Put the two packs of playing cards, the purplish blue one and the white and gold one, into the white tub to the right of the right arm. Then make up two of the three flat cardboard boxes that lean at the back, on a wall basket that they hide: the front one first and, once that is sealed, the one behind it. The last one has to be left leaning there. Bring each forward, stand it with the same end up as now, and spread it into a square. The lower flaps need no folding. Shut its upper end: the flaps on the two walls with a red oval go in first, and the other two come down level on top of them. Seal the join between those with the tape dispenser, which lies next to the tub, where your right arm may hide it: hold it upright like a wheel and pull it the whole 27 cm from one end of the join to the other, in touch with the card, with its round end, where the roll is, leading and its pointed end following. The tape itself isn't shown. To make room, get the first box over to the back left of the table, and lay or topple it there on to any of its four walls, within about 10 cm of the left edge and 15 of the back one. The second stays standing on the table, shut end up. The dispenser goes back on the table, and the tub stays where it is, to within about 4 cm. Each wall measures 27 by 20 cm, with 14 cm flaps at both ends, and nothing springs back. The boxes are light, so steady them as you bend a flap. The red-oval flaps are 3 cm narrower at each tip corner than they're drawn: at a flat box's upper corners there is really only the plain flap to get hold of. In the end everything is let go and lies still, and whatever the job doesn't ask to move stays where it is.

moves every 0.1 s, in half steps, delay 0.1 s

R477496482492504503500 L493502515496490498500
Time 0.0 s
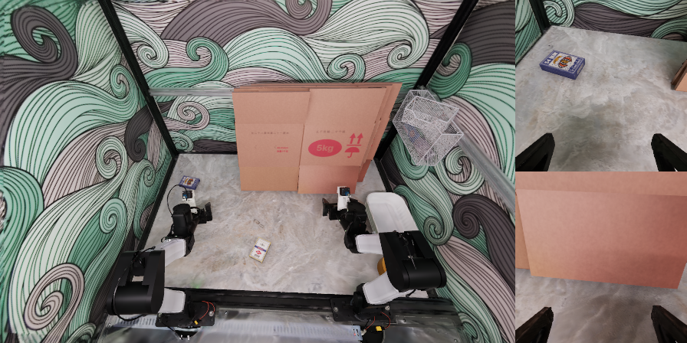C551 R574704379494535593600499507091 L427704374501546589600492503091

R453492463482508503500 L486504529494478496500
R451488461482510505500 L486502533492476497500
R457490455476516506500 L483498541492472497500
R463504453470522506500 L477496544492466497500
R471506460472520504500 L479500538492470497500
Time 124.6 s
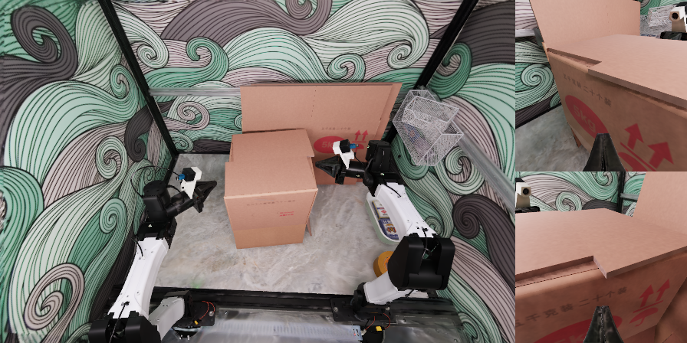C551 R544645378407514534534500594000 L457647360572513569569502428000

L445518486490438501500
L435522487490438501500
L419528486488440501500
L409534484486444501500
L417532488486454501500
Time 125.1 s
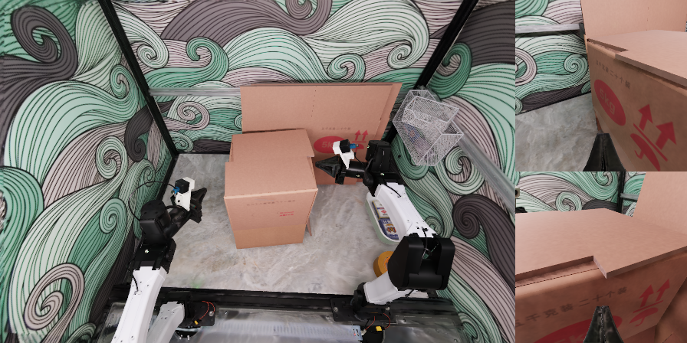C551 R544645378407514534534500594000 L448648353546515588588503453000

L413534486486458501500
L414534480486462501500
L408536476486462501500
R482506501 L414536468488464501500
R464512503 L419536462488466501500
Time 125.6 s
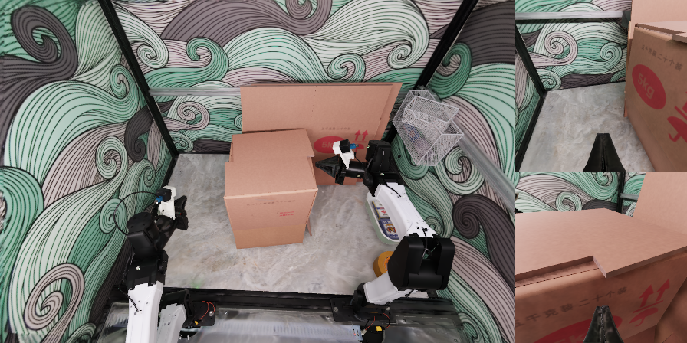C551 R544645378407514534534500594000 L430652349520520596598502479000

R448518504500504500500 L427536457488470501500
R438508502 L430536453488470501500
R440486502 L436538450488470499500
R442472500 L446538452490474499500
R434466497 L450538447490474497500
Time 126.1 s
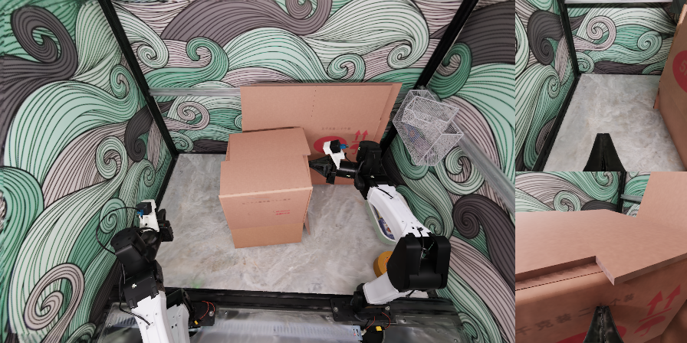C551 R536645379408513536536498593000 L413657339495525597600502504000

R429464495494500500500 L452540443490472497500
R435468495492500501500 L460538449490476497500
R439474494492500501500 L463548457488482495500
R442478498490502501500 L463560463486486495500
R440480502490502501500 L459566463484488495500
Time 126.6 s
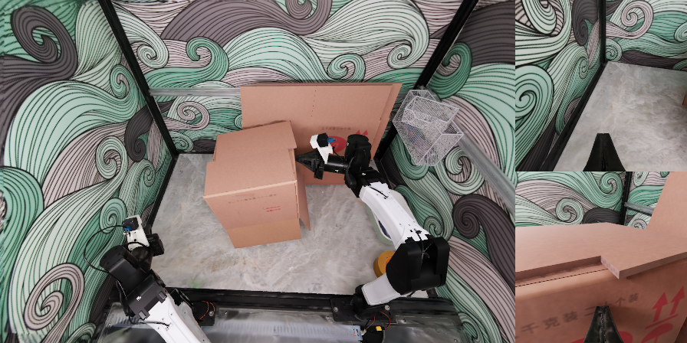C551 R524636378407513535535496594000 L402664328475531592597502526000

R436480505490502501500 L469574480484502497500
R436484505492502501500 L474576498484516499500
R438484504492504501500 L477586512484526497500
R456494505492504499500 L485558513490522501500
R456496505490504499500 L487550513496526506500
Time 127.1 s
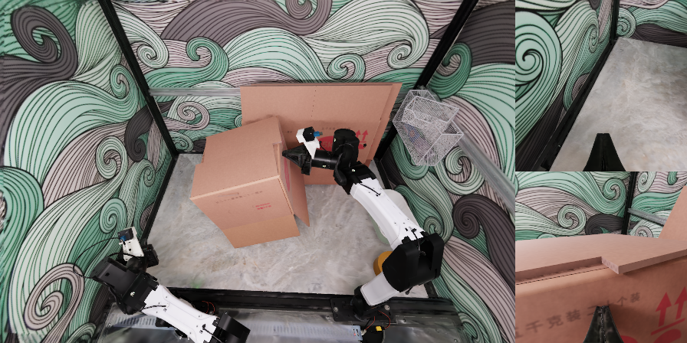C551 R513630378407512535535496594000 L394681324476544586596499527000

R452496505490504499500 L487550515501530512500
R440492506492504501500 L483570515501532508500
R454498507492504501500 L489552513500526506500
R454498507492504499500 L497546510507526510500
R450498508492504499500 L500548506513528513500
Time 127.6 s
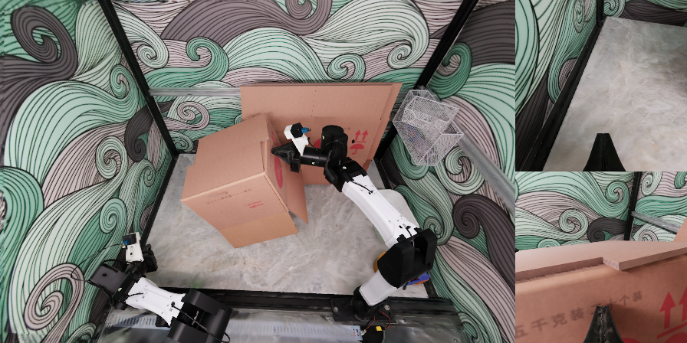C551 R504627377407512535534497594000 L392695325490549587599496514000

R438492508494504498500 L506570504515530509500
R454498507494504498500 L506552504510524505500
R452500507494504498500 L516544503519524511500
R447500510494506498500 L520540501525524514500
R438496508494504500500 L528554496527524508500
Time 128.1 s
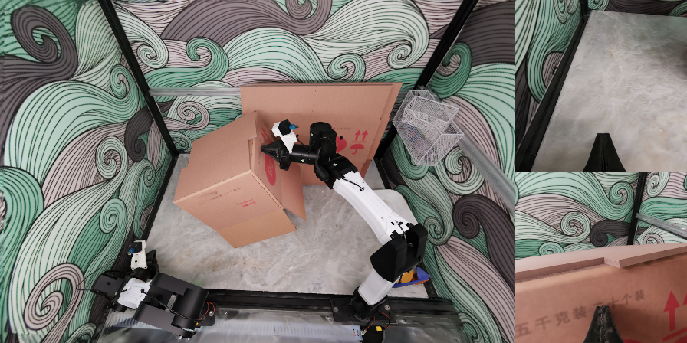C551 R495624377407513534534498594000 L393707325501544590600497501000

R430498509494504500500 L536552493528522506500
R434500509494506498500 L536536495533518512500
R441500510494508498500 L532522496533516516500
R461504511496508498500 L522508500525512514500
R469504510496508498500 L512496503519508513500
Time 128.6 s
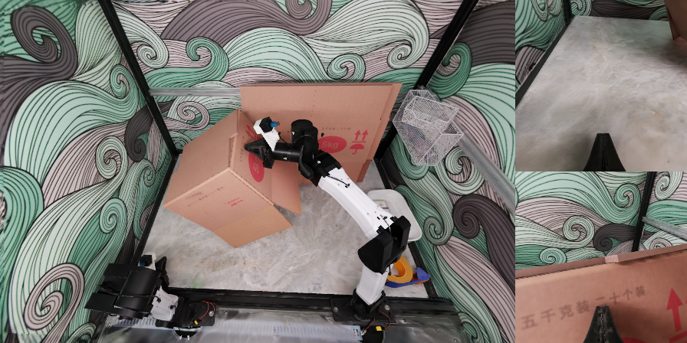C551 R482621377406513533533498595000 L399720322510533594599495491000

R471506512496506498500 L506488504513506509500
R467504510496506500500 L508492503510504501500
R466506506496504500500 L508494501508502495500
R470508506496504498500 L508494501506502494500
R474504508496504500500 L506494502504500494500
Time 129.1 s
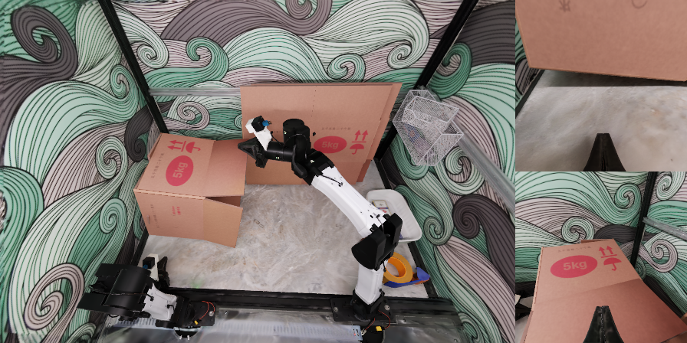C551 R477621378407513534534499594000 L399719323511528595599503488000

R476504508 L504496502502500494500
R476506506
R478508506
R482508505
R488508505
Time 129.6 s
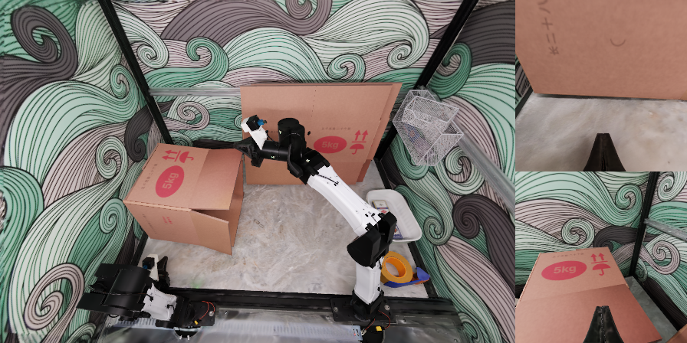C551 R474620378407513534534499594000 L400718323511526596599502488000

R490506505
R490506505
R490506505
R492506505
R494506504
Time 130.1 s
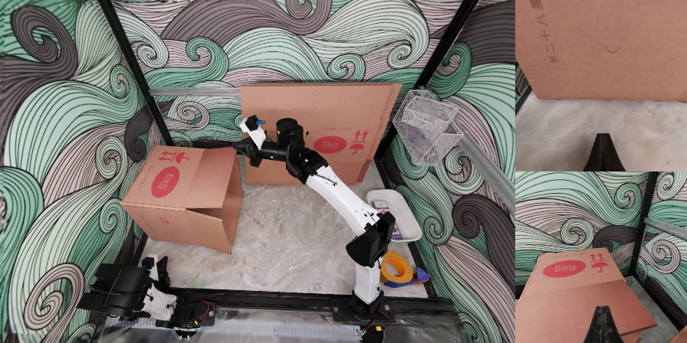C551 R473621378407513534535500594000 L400718323511526596599500488000

hold
hold
R500496498
R500496498
R500496498
R500496498
R500496498
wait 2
R530508496500508500500 L517504513500510500500
R558518492500514500500 L532508526500522500500
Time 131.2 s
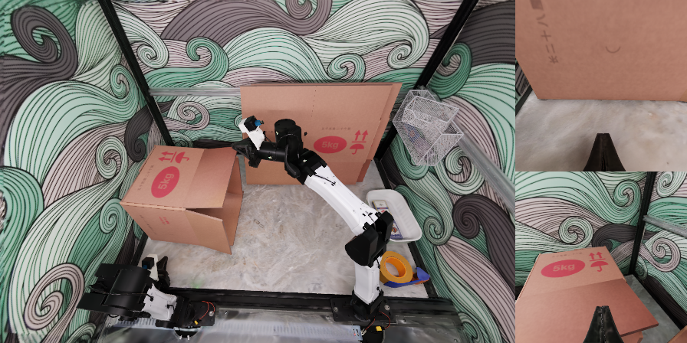C551 R473622379407514535536500593000 L400718323511526596599501488000

R572520491500518498500 L538508531500526500500
R587498486504522504500 L536510531500526500500
R597480489511526507500 L532512530500524500500
R601488487510526505500 L534514532500526500500
R599494489508526505500 L528510532500522500500
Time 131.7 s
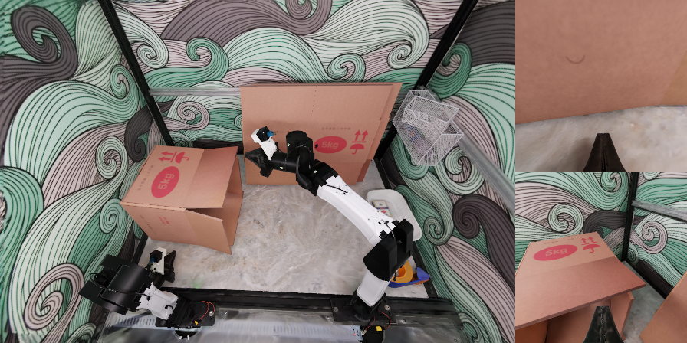C551 R485630376412518544545503589000 L408719329529526592595501469000

R598502491508526503500 L521506535500518502500
R598510491506526504500 L513502535500514502500
R598512491504528504500 L506502534498510500500
R598512491504528504500 L500500530
R597512489504528504500 L494498530
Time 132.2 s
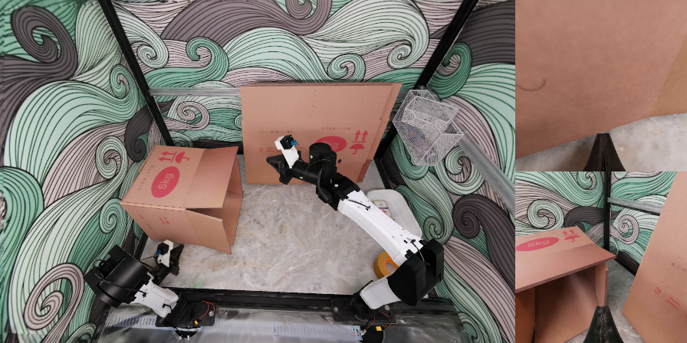C551 R502634374420518557559502581000 L414719335542525587590500456000

R597514489506526502500 L492498531498498502500
R597516489504526502500 L492498533
R597518487504526502500 L490496533498498502500
R595520487504526502500 L488498531498496504500
R595522485504526500500 L488500531498492504500
